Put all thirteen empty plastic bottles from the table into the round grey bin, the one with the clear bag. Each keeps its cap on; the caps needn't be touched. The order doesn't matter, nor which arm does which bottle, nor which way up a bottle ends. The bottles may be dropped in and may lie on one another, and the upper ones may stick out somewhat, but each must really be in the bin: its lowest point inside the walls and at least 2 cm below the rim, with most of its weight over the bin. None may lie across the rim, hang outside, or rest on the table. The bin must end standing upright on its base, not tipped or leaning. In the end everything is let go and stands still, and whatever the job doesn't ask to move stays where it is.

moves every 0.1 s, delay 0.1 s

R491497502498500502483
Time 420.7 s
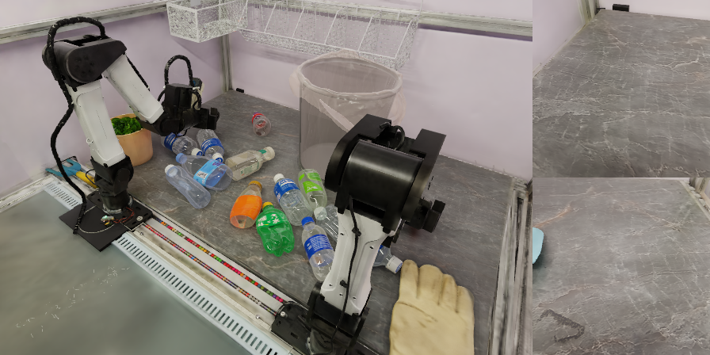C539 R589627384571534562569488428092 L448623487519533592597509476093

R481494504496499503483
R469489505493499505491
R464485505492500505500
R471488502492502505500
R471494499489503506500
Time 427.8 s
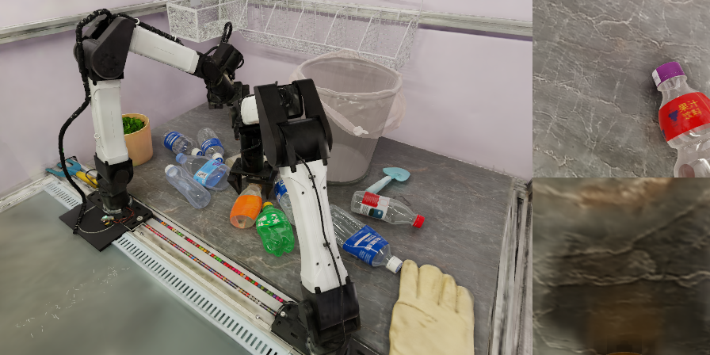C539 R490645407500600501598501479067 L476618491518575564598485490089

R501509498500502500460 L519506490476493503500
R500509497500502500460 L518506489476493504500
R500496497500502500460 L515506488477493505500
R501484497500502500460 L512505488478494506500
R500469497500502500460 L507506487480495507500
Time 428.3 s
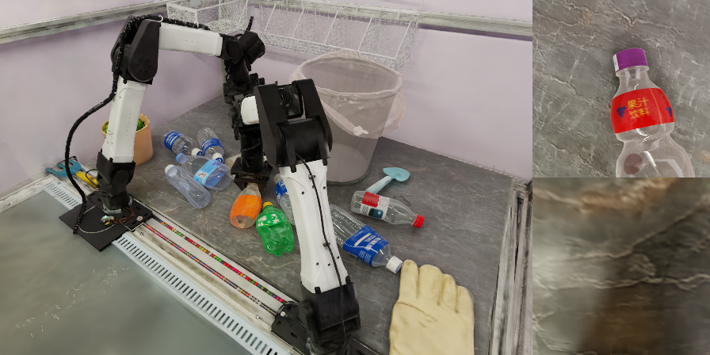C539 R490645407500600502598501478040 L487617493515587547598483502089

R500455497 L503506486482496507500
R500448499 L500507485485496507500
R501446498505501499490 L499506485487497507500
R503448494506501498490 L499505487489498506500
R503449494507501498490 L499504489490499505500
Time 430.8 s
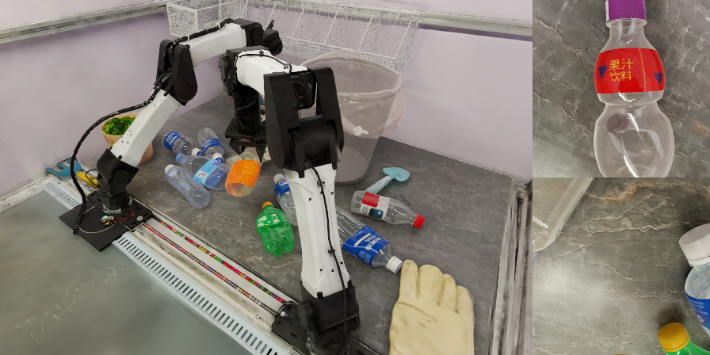C539 R490615407504599515597500477040 L493618490504597523599493513089

R500503500
R500503501
R500503501
R500503501
R500503501
R500503501
R500503501
R500503501
R500503501
R500503500
R499503500
R499503500
R500503501
R500502501
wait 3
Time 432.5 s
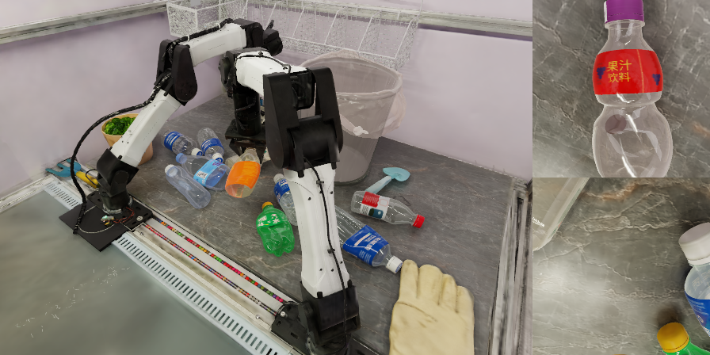C539 R490615407504599514597499477040 L493618491504597523599492513089

hold
R501487502505501499490 L502512504
R502474503509501497490 L503523509499499501500
R505459505514503497490 L504530511498499502500
R506446505517504497490 L504531511498499502500
R509438504519506497490 L504526511498499501500
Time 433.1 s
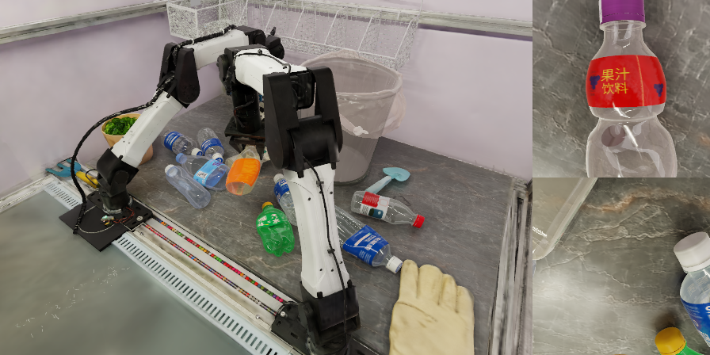C539 R490612409507598519597498476040 L494625492503598521599495513089

R513435504520507498490 L502522511
R516438503519508498490 L502522513
R518441502518509499490 L501528511
R514456501514507499490 L501522508
R516456502514508501490 L502518508
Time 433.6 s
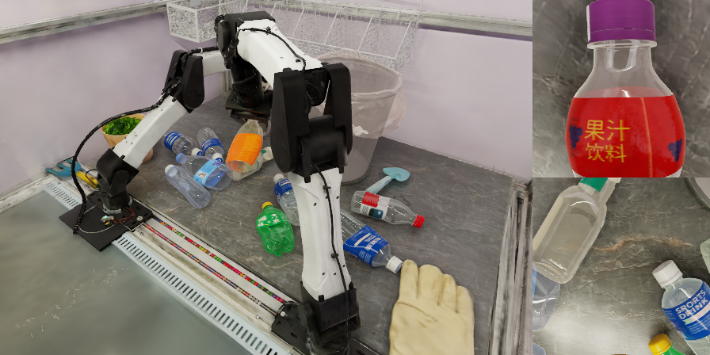C539 R493593412510592538595502470040 L495637495501598520599497514089

R519454503515509502490 L503516509
R521447506518510503490 L502521509
R525440507520511504490 L499521507
R527438508521511505490 L499518505
R527441508520511506490 L498514503
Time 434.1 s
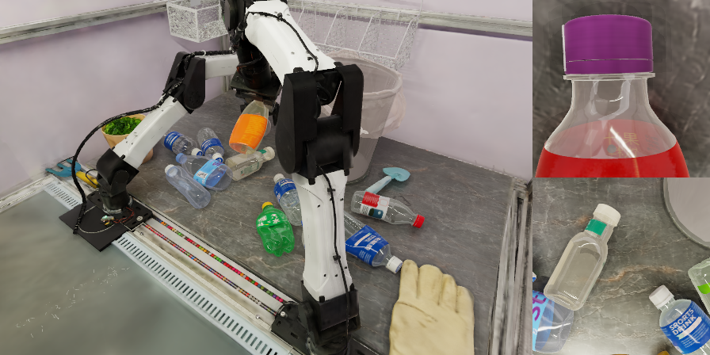C539 R498580415511586550592510463040 L496642497502598521599495515089

R527444508520510506490 L499510502
R527444509520510507490 L499508502
R526444509521509507490 L498507501
R526441511522508508490 L497507500
R526442512523508508490 L497506500
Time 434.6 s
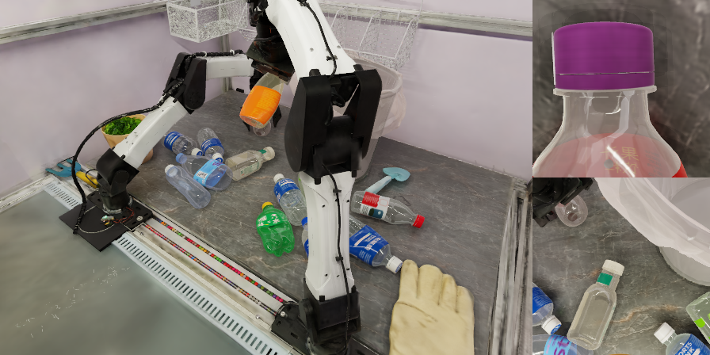C539 R507565419512577563587522456040 L497644498503598522599494515089

R525442513523507509490 L497505500
R524443514523505509490 L497505500
R524442515524504509490 L497505500
R524443517524504508490 L497505500
R524446519524502507490 L497505500499500501460
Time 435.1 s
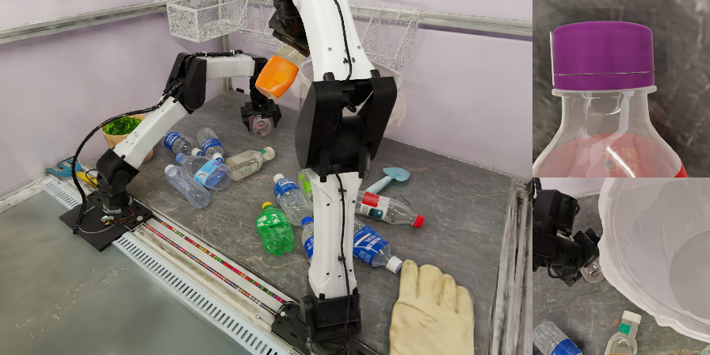C539 R519550424514564576580538454040 L497644498503598522599494514089

R525448521524501506490 L497505500499500501460
R525452525523501505490 L499504500499500500460
R516461520519499503490 L500503499499500500460
R517462523519498500490 L500503499499500500460
R521464524519497498490 L500503499499500500460
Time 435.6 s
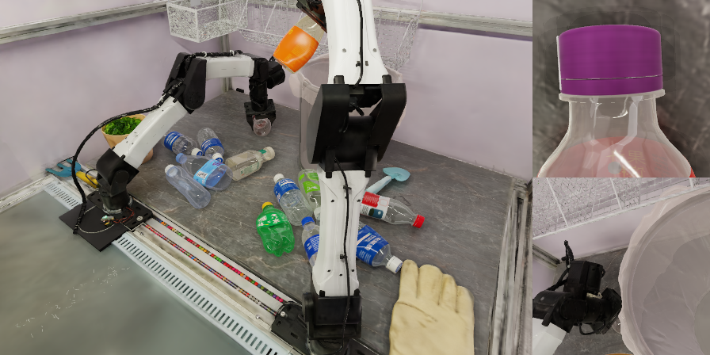C539 R529538430514548586575552459040 L496644498502598521599495514055

R529461528521498496490 L500503499
R522465523518498496490 L500503499
R520466524518497492490 L500496498
R522467526518496488490 L499490498
R527469528518496486490 L499485497
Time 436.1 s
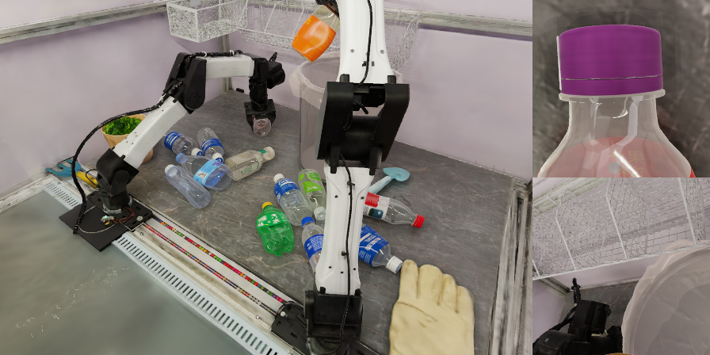C539 R539533438515537592577554465040 L496644498502598521599494514055

R534478532516497481490 L499473495500500500490
R533485534513496478490 L499460495502500499490
R522487528511496480490 L501459496503500498490
R521489528510496479490 L501450494505501496490
R521489526510497477490 L502440492507502494490
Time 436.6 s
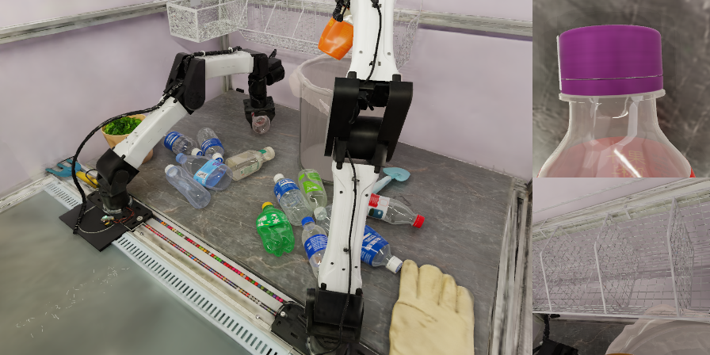C539 R552534448519527594587540471040 L495642497501598519599496515055

R519487521510498480490 L503437493508502493490
R522493522509499479490 L505427493510504489490
R522496524508499478490 L506425491511506488490
R519494520508499480490 L506436491510506489490
R518494519508499482490 L509434491512507487490
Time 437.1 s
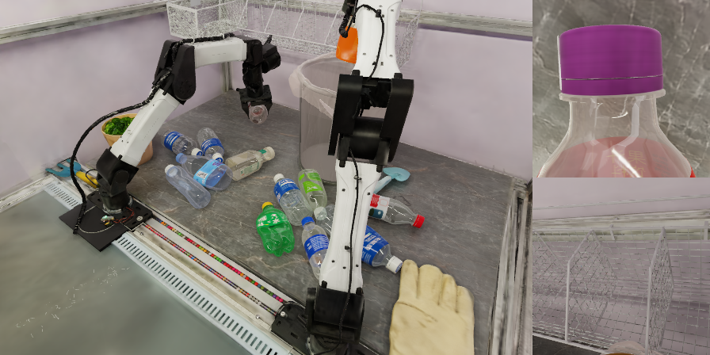C539 R559537456522520595594520474040 L493629494507597522599491512055

R516493516507499483490 L510433490513509486490
R512488512508499486490 L510440490512508487490
R511488511508499487490 L512433490514509485490
R510488509508499488490 L513430489515510484490
R508487508507500491490 L511439490512509487490
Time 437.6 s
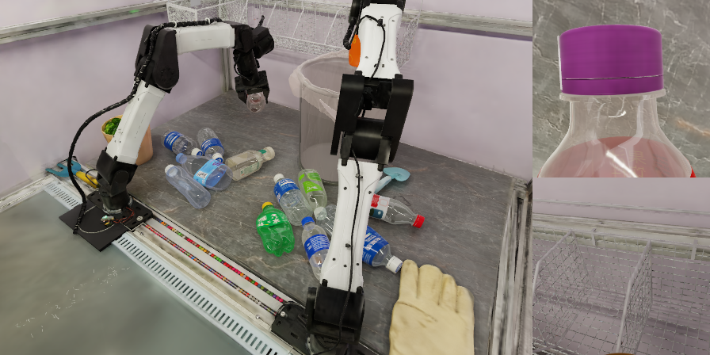C539 R564541461524516596597505474040 L493616490518594528598480503055

R506489506507500493490 L513434490514510485490
R504488504506500495490 L513432488514511485490
R502482501508499496490 L510442488512509487490
R502481500508499497490 L512435487514510486490
R502481500508499498490 L512432486515511485490
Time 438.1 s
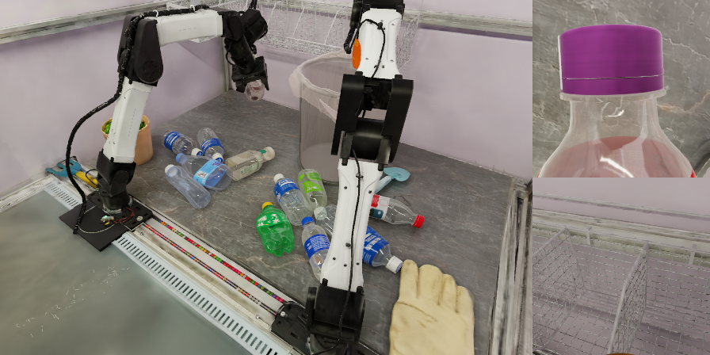C539 R565542463525515596597500475040 L495603486531589533595470491055

R502484500507500498490 L511441488513509487490
R501487499505500498540 L512435486514511485490
R500490499503500499540 L512431484515512485490
R499492498502500500540 L510440486514510487490
R496490486501500500515 L511434484515511486490
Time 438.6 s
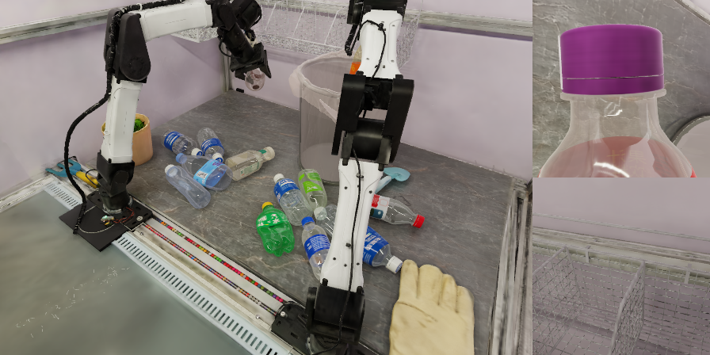C539 R566539463525510596597500475079 L497591483543583536590463478055

R493486475501500500511 L512431482516512485490
R494486475 L511440485514509487490
R490481466500500499500 L511439485514509486490
R488484460497500498500 L511440485514509486490
R485497454492499498500 L511437484515509486490
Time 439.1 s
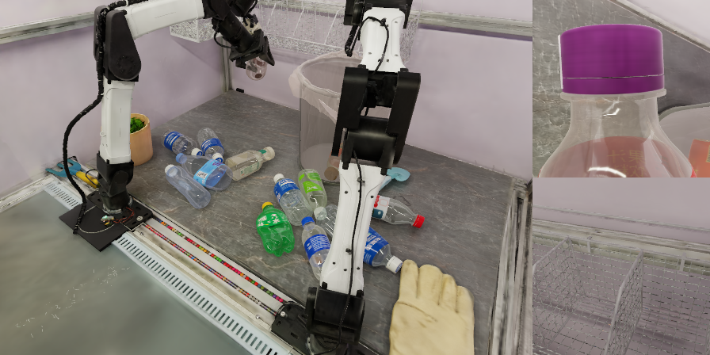C539 R565539457525512596597499475092 L500581479553576538584459466055

R488498465493499498500 L509442486514508487490
R487508466490499498500 L509440485514508486490
R486519467486498499500 L510438485515508485490
R484532461481498499500 L512435483516508485490
R487525468484499499500 L510439484514507486490
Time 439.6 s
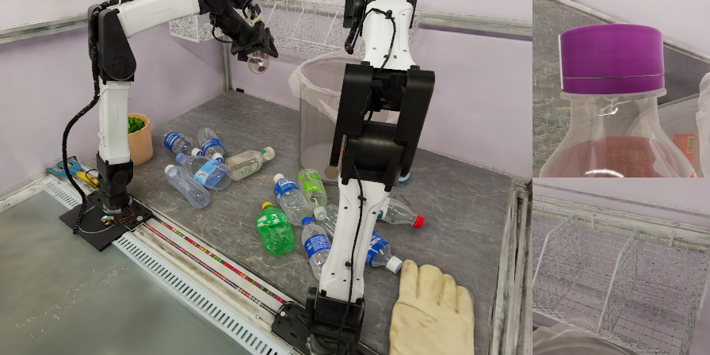C539 R561539443525519595597494476092 L502574475560570539579457457055

R486524466484498499500 L511439483515507485490
R485526464483498499500 L511436483516507484490
R482534459479497499500 L513431481517508483490
R484528466482498499500 L510436482515507484490
R484528466482498499491 L511438482515507485490
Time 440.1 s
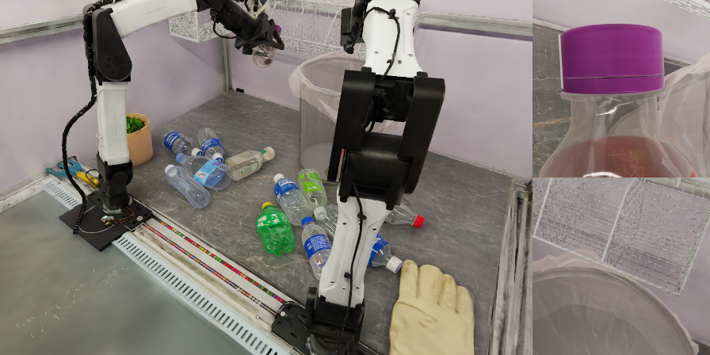C539 R557546430523534591597489480092 L507567471567563539572456447055

R485533464481498499491 L512438482516507484490
R484539458478497499495 L514435480517508483490
R487532465482498499500 L511436482516506484490
R486531464482497499500 L509438483516506484490
R485533462481497500500 L508439483516505484490
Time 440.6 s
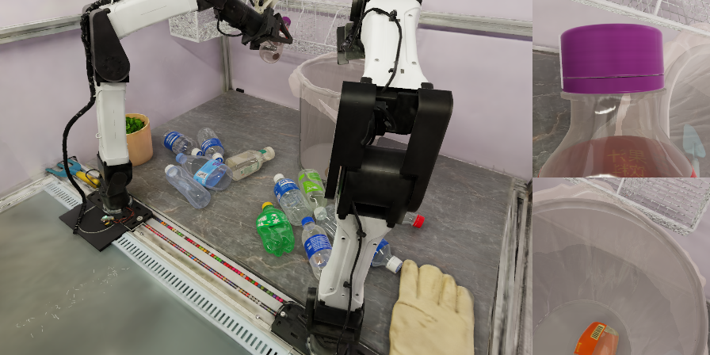C539 R553553419521548585598484485083 L512562467573557538566456439055

R484538457478497500500 L509438482516505483490
R486532464481497500500 L506442483514504484490
R486533463481497500500 L504444485514504485490
R485535461480497500500 L503446486513503485490
R483540455477496500500 L504446486514503485490
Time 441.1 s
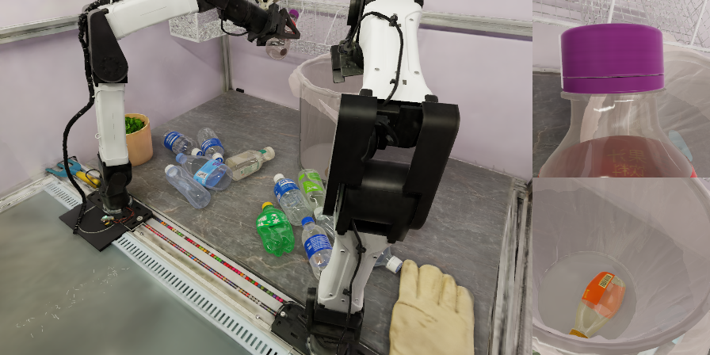C539 R549561408518561577598482492083 L517558463578550538560458432055

R486532462481497500500 L502447486513503486490
R487532461480497501500 L499448489511501487490
R487534459479497501500 L495449492510500487490
R484539453477496501500 L494450493509500487490
R486534460480497501500 L494450492509500488490
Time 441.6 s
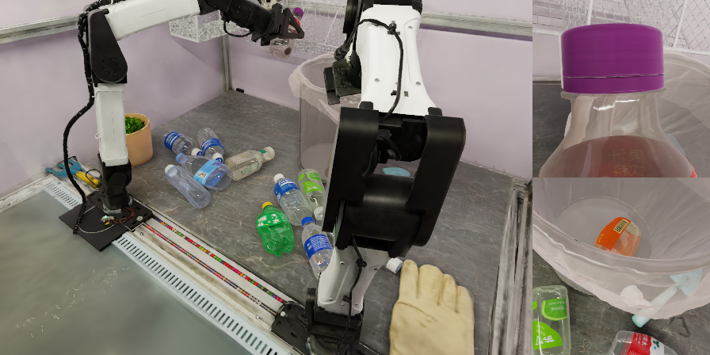C539 R545570397515574566598481499083 L519557462580547537557459429055

R486533458480496501500 L494451492509500488490
R487533457479496501500 L494455493508500489490
R485538451476496502500 L496465495506500491490
R487531458480497502500 L498479499504499495490
R487532457479497502500 L501493501
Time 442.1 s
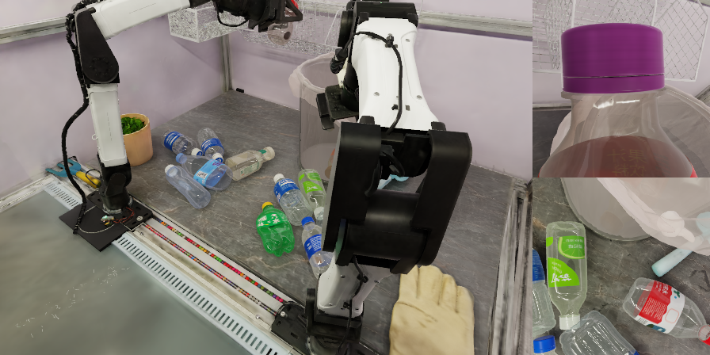C539 R541579385511584553598483506083 L517545460585536540552459426055

R486533455478496502500 L502502501
R484537450476496503500 L502505501
R487530456479497502500 L502505501
R487530455479497503500 L502505501
R486531453478497503500 L502505501
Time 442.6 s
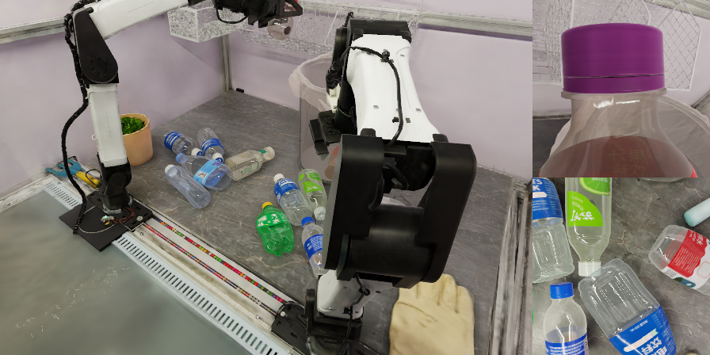C539 R537588374507592539599487512083 L517543460585534541552459425055

R484537448476496504500 L502506501
R486530455478497503500 L502507501
R487529455479497503500 L502507501
R487530455479497503500 L502506501
R487533452478498504500 L501505501
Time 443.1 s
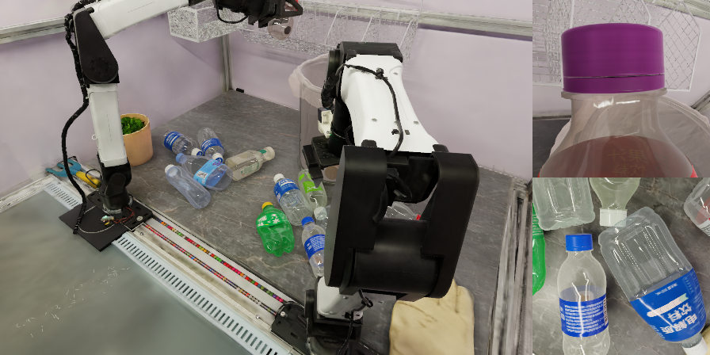C539 R533598364504597525598492517083 L518543460585534541552459425055

R488529455479498504500 L500503500
R490525463482499503500
R491522469485499503500
R492520472487500503500
R493517476488500502500
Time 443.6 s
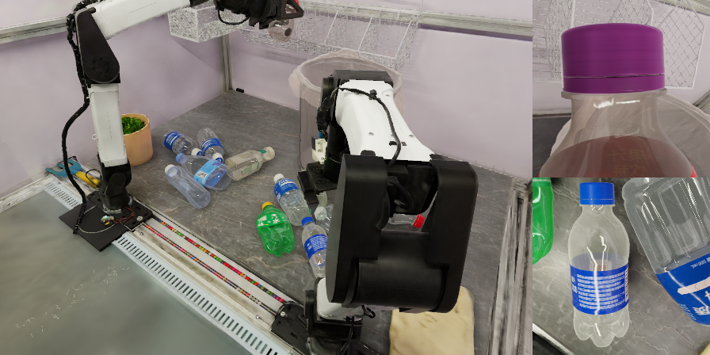C539 R531608356502599513598496519083 L518544460584535541553459425055

R494514478489500502500
R494513479489500502500
R494513478489500502500
R494513477489500502500
R494512477489500502500
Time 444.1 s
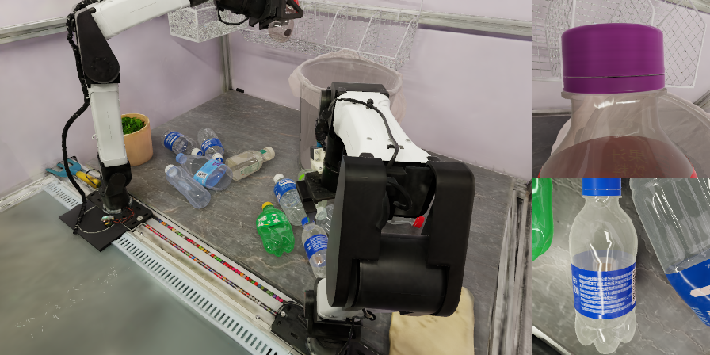C539 R530612355501599511598497520083 L518544460584535541553459426055

R494509478490500502500
R495506479490500502500
R495505480490500501500
R495504480490500501500
R495505479489500501500
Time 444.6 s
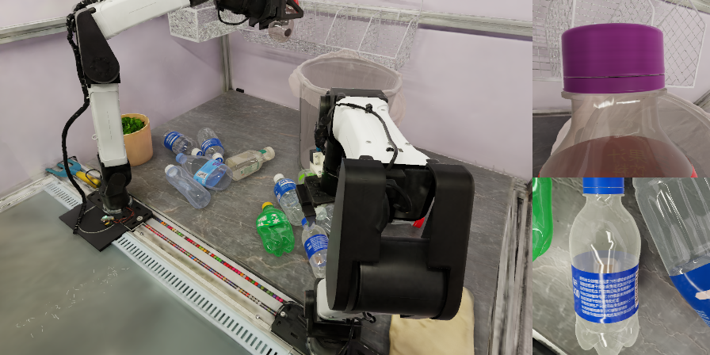C539 R530614355501599511598497520083 L518544460584535541553459426055

R496505479489500501500
R497504479489500501500
R497503481491500501500
R498502486493500501500
R499502490495500501500
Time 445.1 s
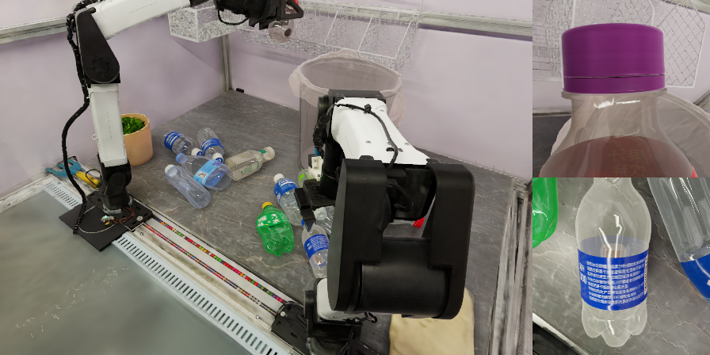C539 R529614351500600505598499520083 L518544460584535541553459426055

R499501495497500501500
R500501498
hold
hold
hold
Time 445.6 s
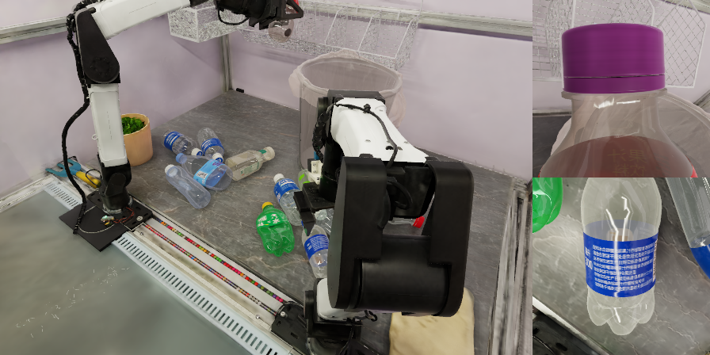C539 R529615349499600501598501520083 L518544460584535541553459426055

R500513502 L506495495503502498490
R500526504500499499500 L513490490507504496490
R500536506501498499500 L523484482512506493490
R501537511504498499500 L531479479517507490490
R501523514506498499500 L524486487514504492490
R502525515506498499500 L525492490515503492490
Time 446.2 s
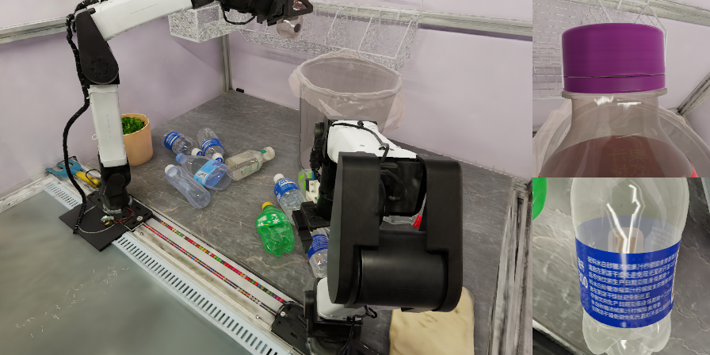C539 R528626347499600496598502520083 L524539453589526537544464418055

R502530515506498499500 L527496491516503492490
R501530510505499499500 L525499493514502493490
R501529511505499499500 L529505488516503492490
R501526515507499499500 L533512486519503491490
R501522514506499499500 L534525486520502491490
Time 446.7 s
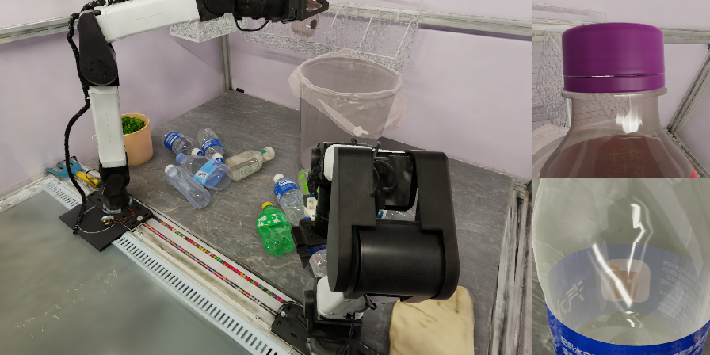C539 R529638347499600497598502520083 L532537446593512534536476410055

R501516513505499499500 L533531486521502491490
R501507514506499500500 L524524493516501491490
R501503512505499500500 L518518496515500491490
R501501508504499500500 L515514497514499490490
R500501506 L513515495513499491490
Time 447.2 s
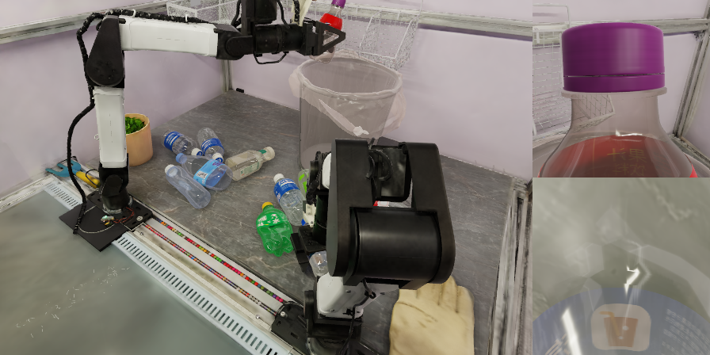C539 R529643349499600500598501521083 L542549440595500530530492405055

R500501505 L513520494511499493490
R501500505502499499460 L509516497507499495490
R501500504502500499460 L505510501504499496490
R501500502501500500460 L502505503502499497490
R501500501501500500460 L501506503
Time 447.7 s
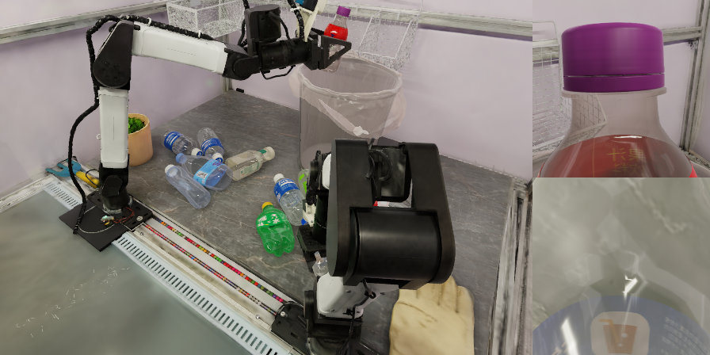C539 R529643350499600501598501521054 L545552438595491529529500404055

R501500501500500500460 L502510503
R500500501500500500460 L502511503
L502511503
L502510503
R500491501 L502507502500499501538
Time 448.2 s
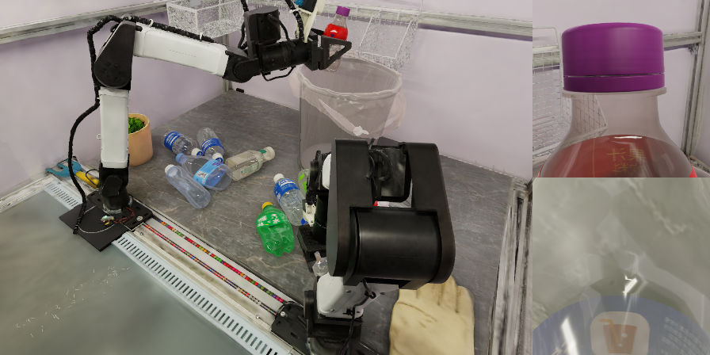C539 R529643350499600501598501522054 L546553438595489529530501404055

R500481501 L501502501500499500538
R500467501 L487498497500500500531
R500455501 L475497494
R501450502502500499490 L461499492495500505500
R502451500 L452487491492501506500
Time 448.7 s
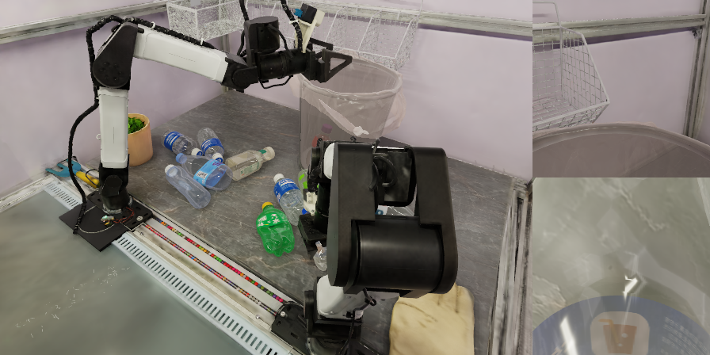C539 R529635352499600504598500521054 L543560438595494530530501405091

R502461497499500499490 L456480493492501505500
R504461500501500499490 L460490496489500509500
R505460503503499498490 L465510498485500515500
R505463504504499498490 L474523497485501516500
R506461509506500498490 L474527497484501518500
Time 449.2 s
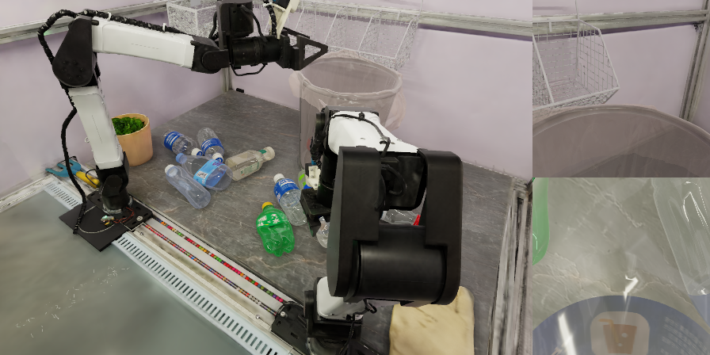C539 R529620355499600508597499522054 L529554437595502532532495405091

R508460510507500497490 L472527496483500518500
R508464509507500497490 L474521495485501516500
R509463512508500496490 L473517495484500515500
R510462513509501496490 L472515495483500516500
R509466512508501497490 L475509495486500513500
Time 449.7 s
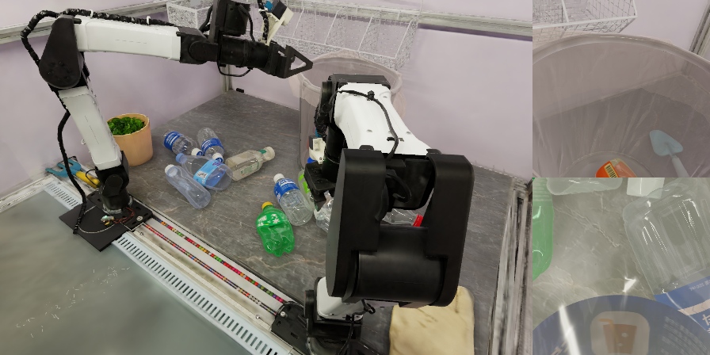C539 R531608360501598517597495523054 L521565437591527532536486408091

R510464515511501496490 L474506495485499512500
R511463516511501496490 L472507494485498513500
R510467515510501496490 L475504494486498511500
R511463519512502496490 L474506495486498512500
R511462520513502496490 L473509494485497514500
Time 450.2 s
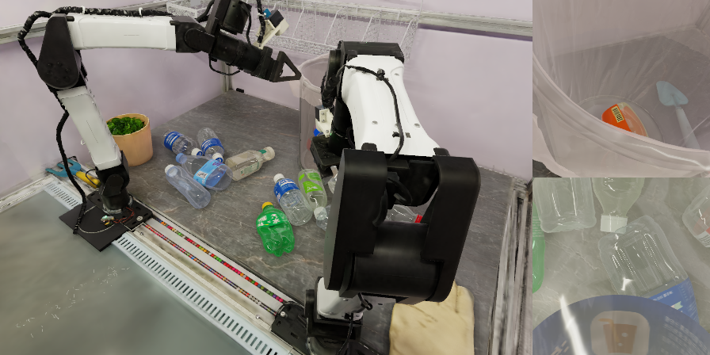C539 R534595366504596529597489522054 L514572437583547529542479412091

R511466518512502496490 L476507495487498512500
R512463520514502496490 L476511494486497514500
R512461523516503496490 L475518495484496516500
R512464523515503496490 L478518495486497515500
R512460526517503496490 L477522495485496517500
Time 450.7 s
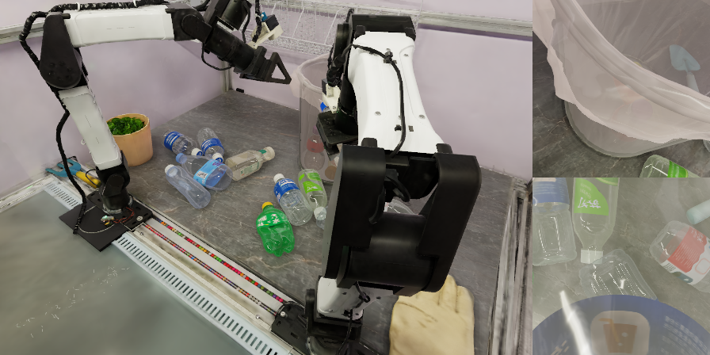C539 R537585373507591541597484518054 L507576438574562526550475417091

R514459529517504496490 L476524494485496518500
R513462527516504497490 L479519494486496516500
R514459529518504497490 L476521495486496517500
R515458531519505497490 L474523495486495519500
R513460528517504497490 L477519494488496517500
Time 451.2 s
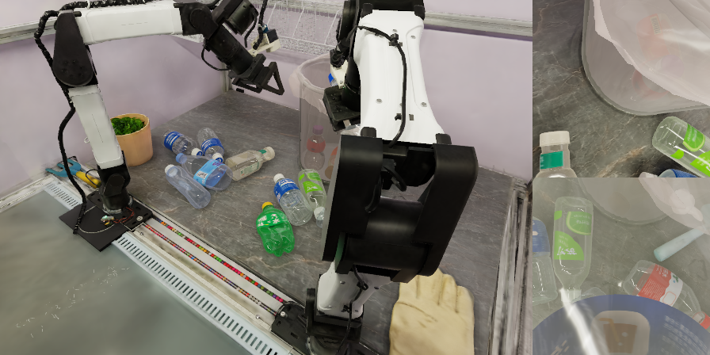C539 R540575381511584553597479513054 L502584438561577521558475423091

R514458531519505497490 L476521493487496519500
R515456533520506498490 L473523493487496520500
R514459529519506499490 L475519494489496518500
R515456533521506499490 L473522494489496520500
R515454535522506499490 L472523493488496522500
